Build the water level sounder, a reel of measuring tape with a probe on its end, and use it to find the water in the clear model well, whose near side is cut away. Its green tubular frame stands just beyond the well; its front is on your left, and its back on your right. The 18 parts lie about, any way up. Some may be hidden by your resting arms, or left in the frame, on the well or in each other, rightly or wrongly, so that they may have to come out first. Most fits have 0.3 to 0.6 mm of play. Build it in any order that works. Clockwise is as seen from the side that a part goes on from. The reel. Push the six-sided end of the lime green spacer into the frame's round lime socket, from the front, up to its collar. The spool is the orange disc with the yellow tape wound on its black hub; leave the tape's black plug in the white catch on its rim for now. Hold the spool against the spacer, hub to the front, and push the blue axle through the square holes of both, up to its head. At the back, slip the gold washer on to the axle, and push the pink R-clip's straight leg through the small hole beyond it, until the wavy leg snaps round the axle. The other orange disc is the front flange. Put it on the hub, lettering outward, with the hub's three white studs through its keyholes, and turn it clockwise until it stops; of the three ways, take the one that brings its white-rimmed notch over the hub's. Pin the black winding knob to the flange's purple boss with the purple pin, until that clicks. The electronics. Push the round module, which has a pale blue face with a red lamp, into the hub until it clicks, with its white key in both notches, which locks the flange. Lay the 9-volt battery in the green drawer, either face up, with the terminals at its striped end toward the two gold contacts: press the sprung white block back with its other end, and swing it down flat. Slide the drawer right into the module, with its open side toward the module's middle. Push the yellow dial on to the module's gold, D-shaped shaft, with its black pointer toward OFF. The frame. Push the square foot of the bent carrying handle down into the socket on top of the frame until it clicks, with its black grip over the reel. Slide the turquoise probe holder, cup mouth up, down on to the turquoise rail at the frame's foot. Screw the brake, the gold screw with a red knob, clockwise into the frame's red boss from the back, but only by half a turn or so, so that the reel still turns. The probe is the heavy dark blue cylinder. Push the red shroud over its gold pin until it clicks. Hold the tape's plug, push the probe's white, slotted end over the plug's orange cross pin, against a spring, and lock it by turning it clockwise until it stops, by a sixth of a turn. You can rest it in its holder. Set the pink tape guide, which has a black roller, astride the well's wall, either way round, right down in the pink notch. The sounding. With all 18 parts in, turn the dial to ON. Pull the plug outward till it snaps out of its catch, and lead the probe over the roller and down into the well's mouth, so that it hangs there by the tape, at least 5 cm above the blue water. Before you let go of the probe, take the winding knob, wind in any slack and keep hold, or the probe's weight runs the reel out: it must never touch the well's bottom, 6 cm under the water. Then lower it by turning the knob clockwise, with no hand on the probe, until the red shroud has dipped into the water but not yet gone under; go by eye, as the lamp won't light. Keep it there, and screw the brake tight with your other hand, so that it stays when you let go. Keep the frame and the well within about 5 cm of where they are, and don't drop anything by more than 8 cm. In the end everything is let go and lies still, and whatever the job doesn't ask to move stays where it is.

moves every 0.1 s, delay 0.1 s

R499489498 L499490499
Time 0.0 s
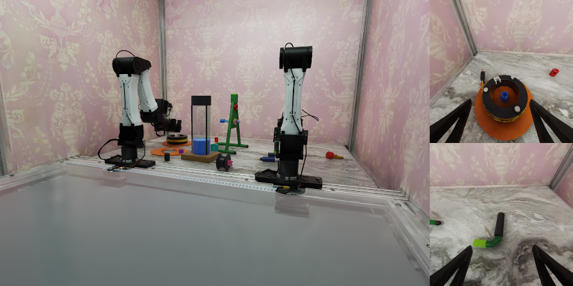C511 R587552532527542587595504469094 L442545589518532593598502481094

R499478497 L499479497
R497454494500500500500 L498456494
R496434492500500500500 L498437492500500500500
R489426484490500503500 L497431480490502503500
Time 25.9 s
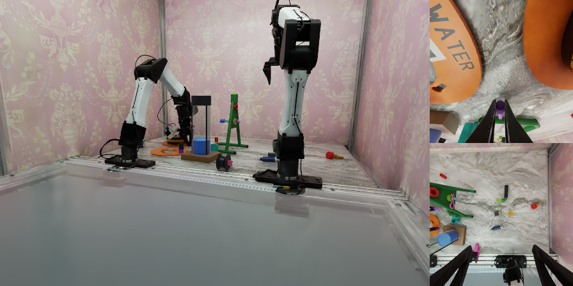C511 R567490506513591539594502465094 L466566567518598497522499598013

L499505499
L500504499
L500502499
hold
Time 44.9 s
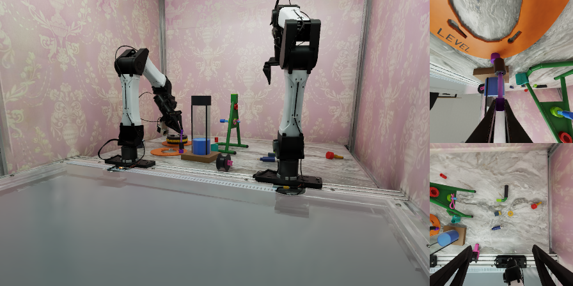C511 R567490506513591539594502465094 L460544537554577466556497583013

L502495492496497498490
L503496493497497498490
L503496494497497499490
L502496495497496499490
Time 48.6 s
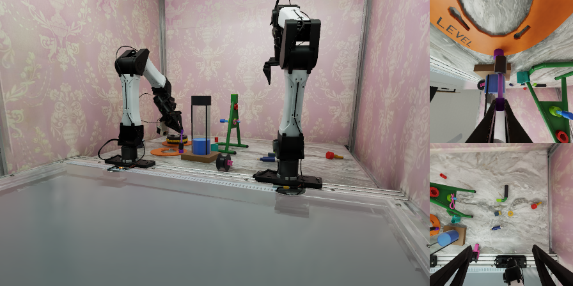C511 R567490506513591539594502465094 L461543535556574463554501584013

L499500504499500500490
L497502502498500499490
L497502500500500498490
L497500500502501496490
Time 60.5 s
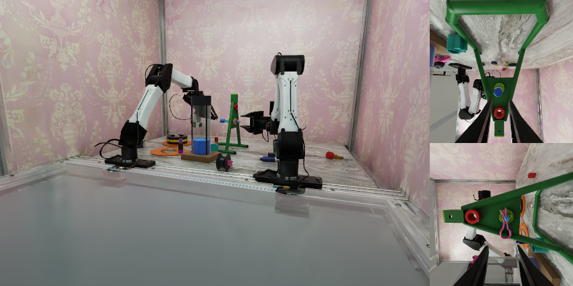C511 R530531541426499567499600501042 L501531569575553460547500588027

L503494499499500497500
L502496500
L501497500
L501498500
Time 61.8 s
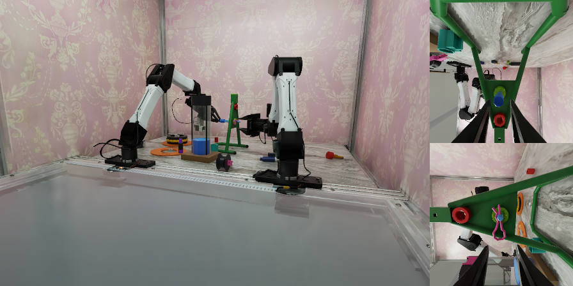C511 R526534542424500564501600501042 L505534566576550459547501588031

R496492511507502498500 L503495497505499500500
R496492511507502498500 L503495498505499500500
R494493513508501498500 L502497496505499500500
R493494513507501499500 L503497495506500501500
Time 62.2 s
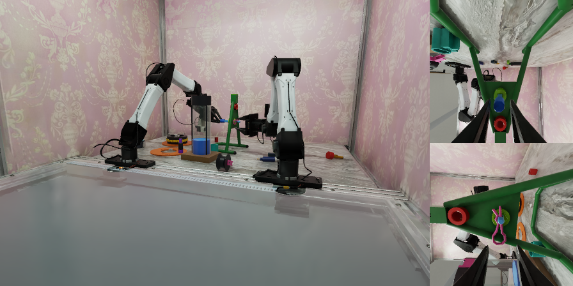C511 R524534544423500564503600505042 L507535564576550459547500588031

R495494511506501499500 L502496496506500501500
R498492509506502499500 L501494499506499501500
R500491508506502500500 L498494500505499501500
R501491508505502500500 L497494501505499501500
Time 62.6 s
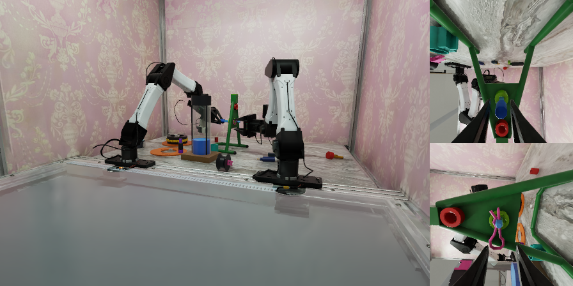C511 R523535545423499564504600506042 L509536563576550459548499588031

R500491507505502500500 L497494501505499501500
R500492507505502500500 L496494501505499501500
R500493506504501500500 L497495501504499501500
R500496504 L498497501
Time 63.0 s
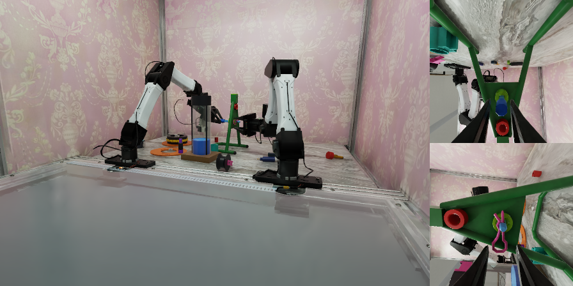C511 R523534546424498565505599509042 L508534563576551461547497588031

R501498502
L499503500
L499502500
hold
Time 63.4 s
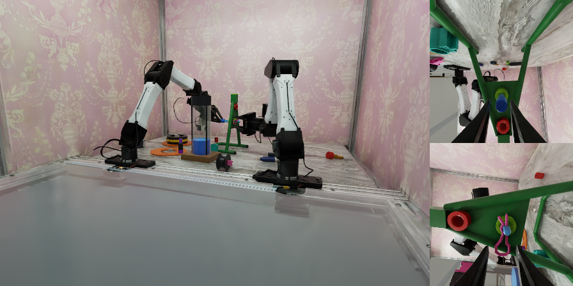C511 R523533547424496565505599511042 L508534563576552462547496588031

hold
R500501500500500500460 L500500500500500500469
R500501500500500500460 L500500500500500500469
R500501499500500500478 L500500500499500500485
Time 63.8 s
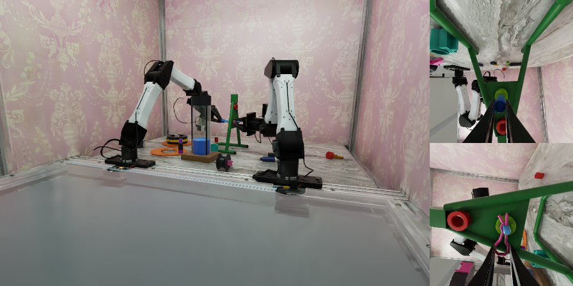C511 R523533547424496565505599511023 L508534563576553462547495588016

R500501500499500500478 L500500500499500500485
R500501500499500500478 L500500500499500500485
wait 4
R497500497498500501490
R494500494497499502490
R493500492496499503490
R490500489496498504490
R489500487496498503490
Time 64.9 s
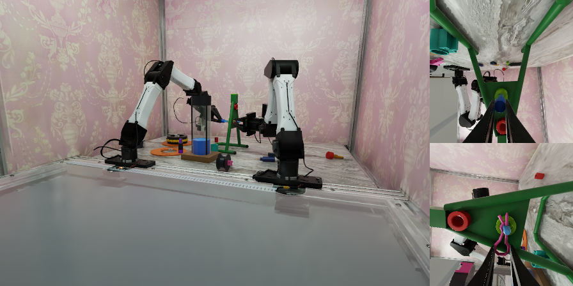C511 R522533547425496566504599511023 L508534563576553462547495588016

R489500485496498503490
R489500484496497502490
R489500482496497502490
R489500481497496502490
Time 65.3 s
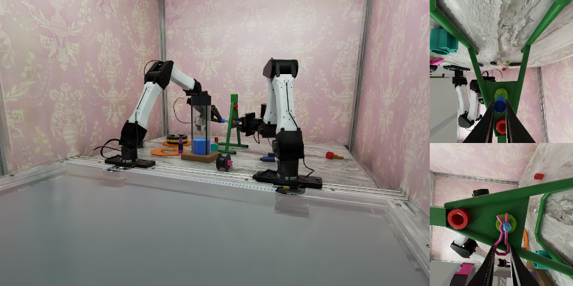C511 R522533546426496567503599510023 L508534563576553462547495588016

R489500481497496502490
R491500484498497502490
R491499484498497502490
R491499484498497501490
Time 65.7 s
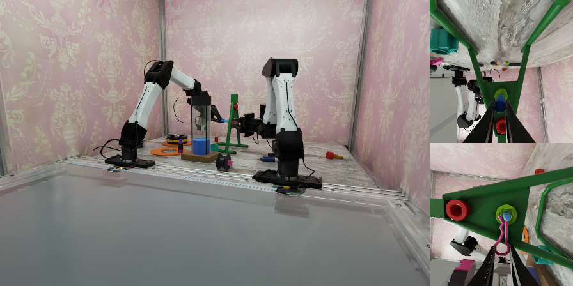C511 R520533543426496567503599510023 L508534564576553463547495588016

R491499485497497501490
R493498488498498501490
R496497491
R498495493
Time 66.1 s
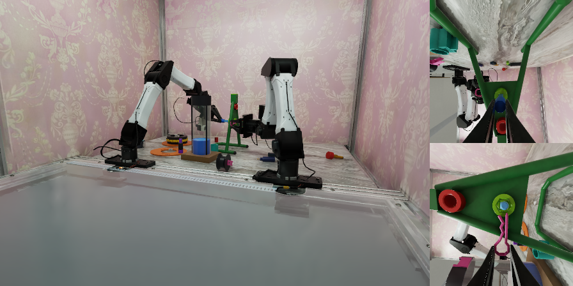C511 R518534540425497566503600508023 L508534564576553462547496588016

R498495493
R498494494
R498494495
R498496497
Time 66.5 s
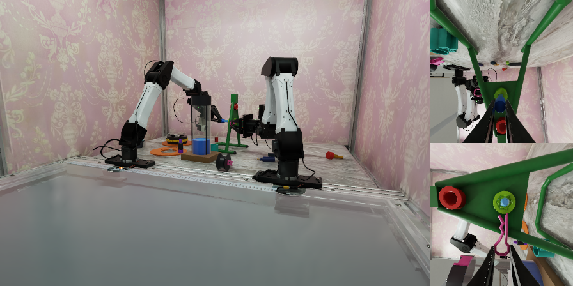C511 R518534539425497566502600508023 L508534563576553462547496588016

R499499498
hold
hold
hold
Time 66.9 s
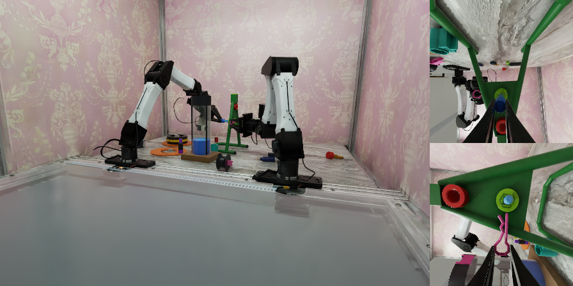C511 R517533539424496565502600508023 L508534564576553462547496588016

hold
R508501493 L500500499500500500515
R516501487 L500500499500500500515
R525504482498498494490 L500500499500500500513
R532502483499497487490 L499502500
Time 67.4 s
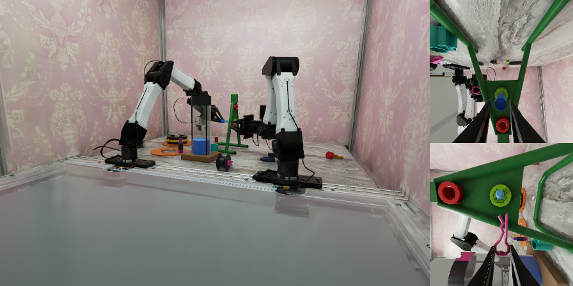C511 R519535536424499565502600504023 L508533563577551462547496588030

R528509492496494474490 L491498504
R521525499490491464490 L484494507
R516541504482490456490 L478487511
R519553505477490451490 L472484514
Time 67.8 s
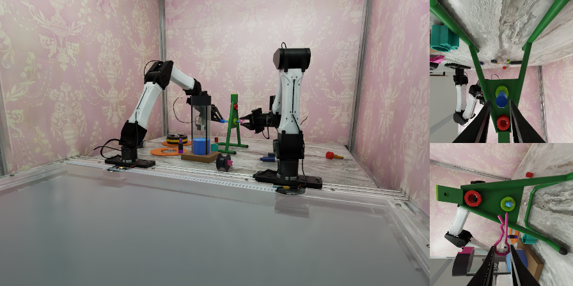C511 R529531535425513565522597507023 L507532564577551461547496588030

R524560501473491446490 L461490517503499508500
R529559499472491441490 L451499516504498515500
R532557496472489437490 L441512516506496526508
R533560492470488435490 L434523517508494534508
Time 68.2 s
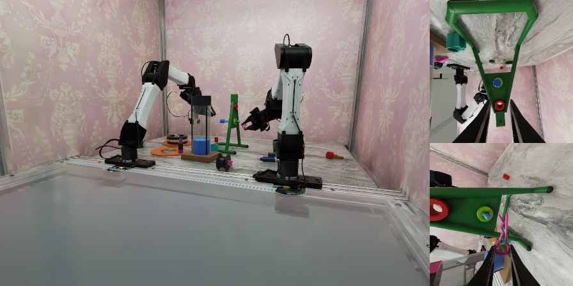C511 R533538542435549558558582497023 L496527571576556466544494590032

R534565485468489437490 L429529517510493539500
R537564479469491440490 L427528519512493541500
R538559480473493448490 L424524521514493542500
R536552486478494455490 L422520522515492542500
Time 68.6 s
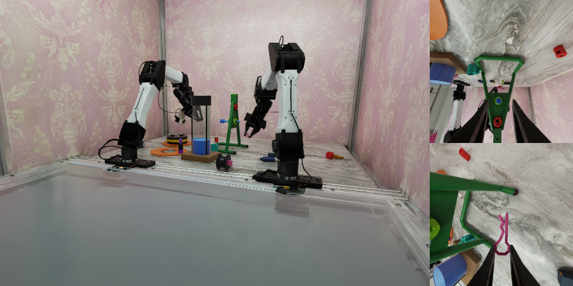C511 R539552544470587538593536491023 L478535577557579476537501593037

R529544489484496469490 L420516523515491543500
R522538491489497480490 L419515523515490543500
R515524492493499489490 L425517522514491541500
R510515494495499494490 L430519521514492538500
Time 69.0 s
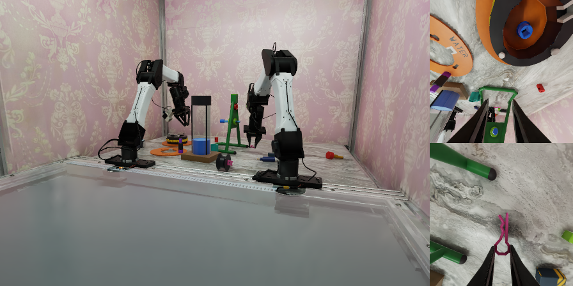C511 R545564542496597526600506492023 L456544584522597490528504596037

R507513494496499496490 L449519517512494527500
R505513493495499497490 L465517513510496518500
R505513492495499497490 L478506511509498512500
R505512492494499497490 L484497510508499508500
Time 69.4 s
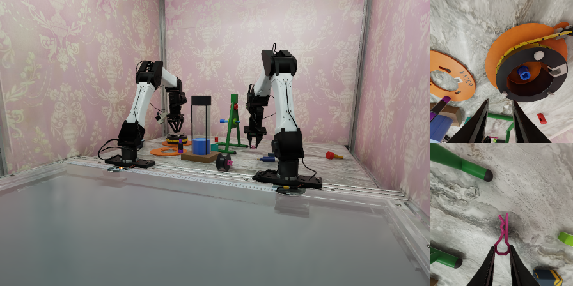C511 R546564542497596527600505493023 L447552586506600493524505597037

R504512492495500498490 L487491509508499507500
R503509493495500498490 L487491506506499506500
R502504494497500499490 L487491504505499506500
R501501496 L487490503505499506500
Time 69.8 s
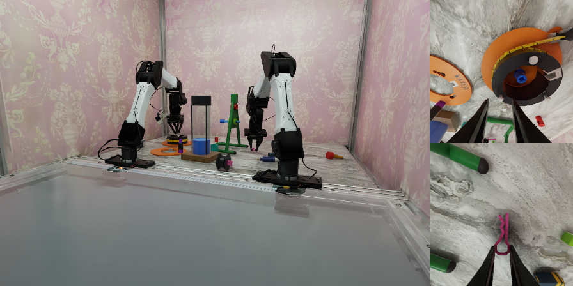C511 R547567541499597523600503493023 L447553588505600496524503597037

L488491502504499506500
L491494502503499505500
L494498501501500503500
L497501500
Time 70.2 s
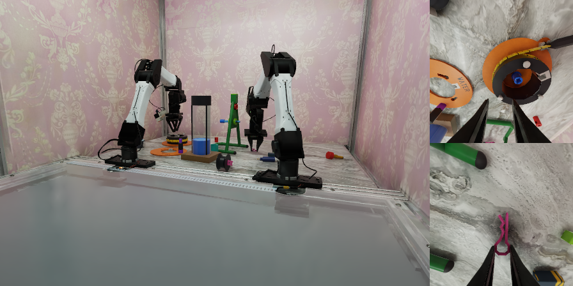C511 R547567540499598522600502493023 L444550588500600500524499597037

hold
hold
L501502499
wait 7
R500501501
R500503501
R500504501
R499505502
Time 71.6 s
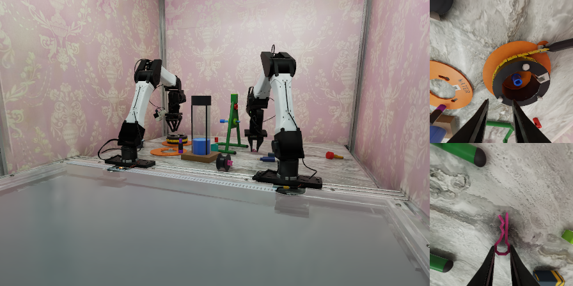C511 R547567540499598521600502493023 L444550589499600501523499597037

R499503504
R499503504
R500503504
R499503503
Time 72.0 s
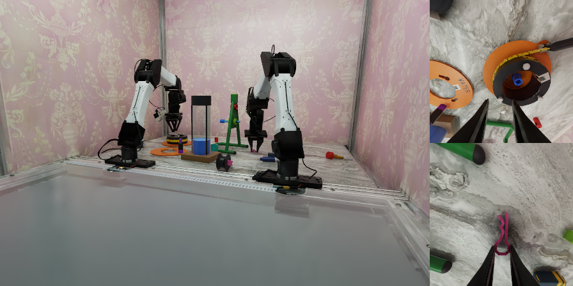C511 R547568540499598522600502493023 L444550588500600500523500597037

R499503503
R499503503
R500503502
R500503502
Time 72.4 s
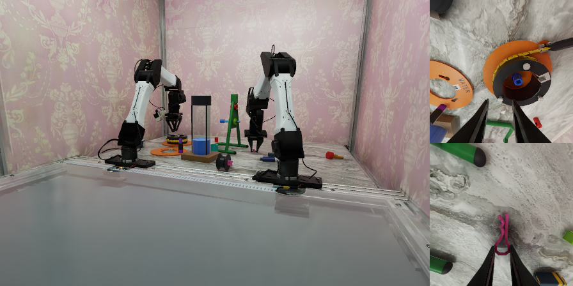C511 R547568540499597522600502493023 L444550588500600500524500597037

R500502501
hold
hold
hold
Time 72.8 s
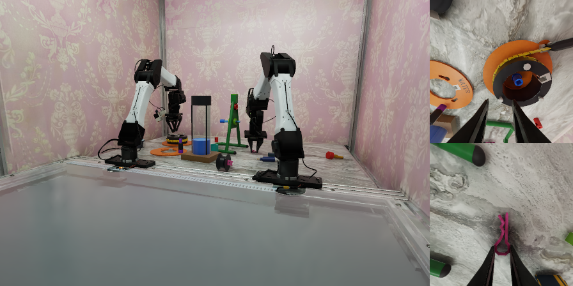C511 R547569540499598522600502493023 L444550588500600500524500597037

hold
R500499500500500500515 L499506499
R500499500500500500515 L498513499500499501500
R499499500500500500514 L497520498
L497522499501498501500
R500492499 L497522501502498501500
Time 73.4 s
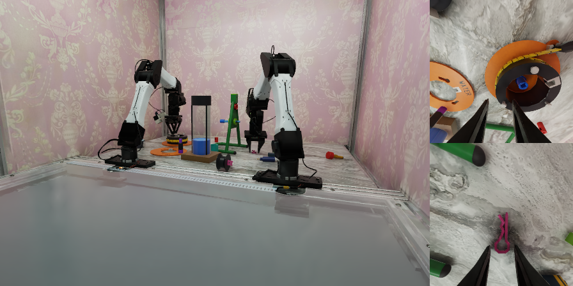C511 R547569540499598522600502493037 L443554587499600498523502597037

R500485497 L497521503503498502500
R500485497 L498514505503498501500
R500479498 L498508506503498501500
R500474500 L498504506503498501500
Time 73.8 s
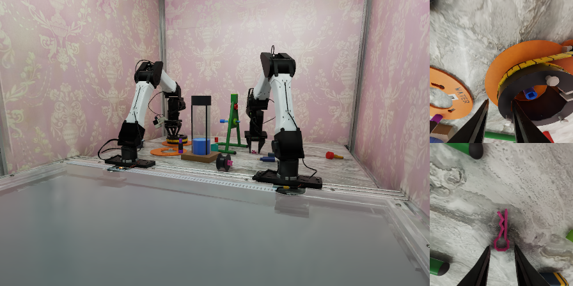C511 R547569539500598520600502493037 L443559586499600497524503597037

R499470502503500501500 L498503504503498501500
R499470503504500501500 L497503503502498502500
R499472502504500501500 L497502502
R499475501503500501500 L498500502
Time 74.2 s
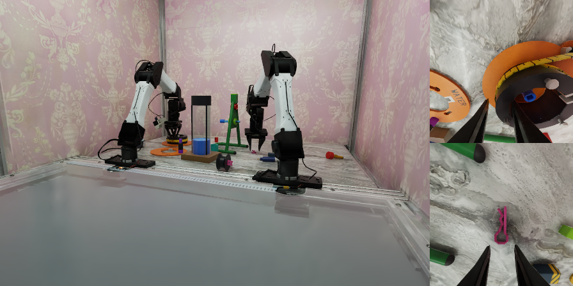C511 R547565538500598520600502493037 L443560587498600499523501597037

R499475500
R499474501503500501500
R499474502503500501500
R499477503504500500500
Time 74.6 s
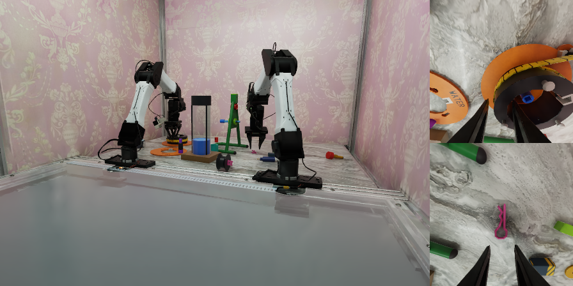C511 R547563538500598519600502493037 L442560587497600500522501598037

R499480503504500500500
R499483502503500500500
R499483502503500501500
R499483502503500501500
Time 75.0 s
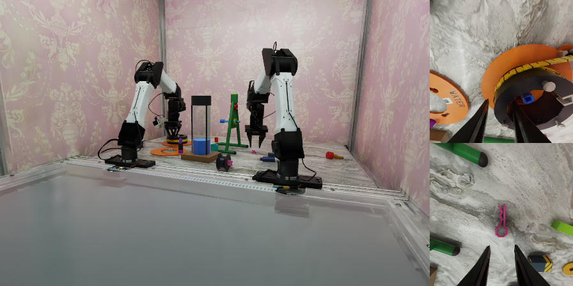C511 R547562538500598519600502493037 L442560587497600500522501598037

R499485503504500501500
R499489503
R499496501
hold
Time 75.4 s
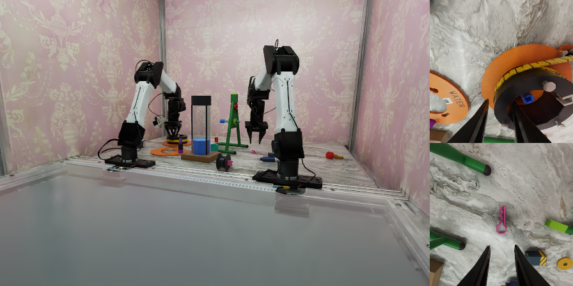C511 R547557538499597523600502493037 L442560587497600500522501598037

hold
hold
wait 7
L500499500500500500463
L500499500500500500463
